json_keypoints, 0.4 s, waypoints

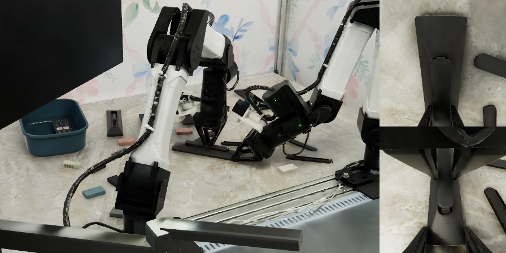R 216 -59 15, 59 52 -62, 66 -75 0, 43. L 275 -7 31, 4 3 -100, 66 -75 0, 17. Camera -829 658 639, 80 -44 -40, -48 -88 1
{"right": {"points": [144.7, -121.5, 89.5, 194.7, -35.4, 15.5, 236.5, -82.9, 15.5]}, "left": {"points": [270.9, -10.7, 150.6, 287.3, -20.5, 30.8, 263.1, 6.9, 30.8]}}

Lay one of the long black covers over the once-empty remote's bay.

{"right": {"points": [144.7, -121.5, 89.5, 198.4, -39.5, 15.5, 232.7, -78.5, 15.4]}, "left": {"points": [270.2, -9.5, 154.1, 291.3, -24.9, 34.5, 258.8, 11.8, 34.1]}}
